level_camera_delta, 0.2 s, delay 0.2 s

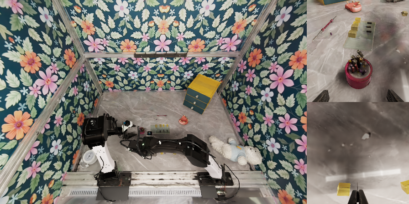R -31 865 275, 7 95 29, 100 -5 -9, 3. L -149 862 421, 92 35 19, 21 0 -98, 69. Camera 906, -1 78 63, 100 1 0

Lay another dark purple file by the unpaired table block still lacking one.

R502500497505507504497 L500500499500500500501
